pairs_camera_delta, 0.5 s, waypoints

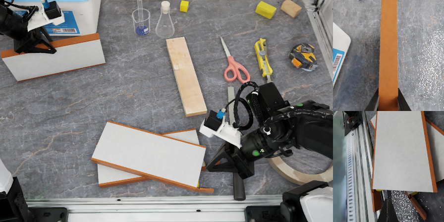R 106 128 687, -74 49 46, 23 -47 85, 0. L -316 -175 816, 52 30 80, 28 83 -48, 22. Camera 727, 2 -50 -87

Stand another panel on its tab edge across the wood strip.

R: position x=+0 y=+0 z=+0 rotation rx=+0.2 ry=-0.1 rz=+0.0 | L: position x=-2 y=-1 z=+1 rotation rx=+0.2 ry=-0.1 rz=+0.1 grip=+28
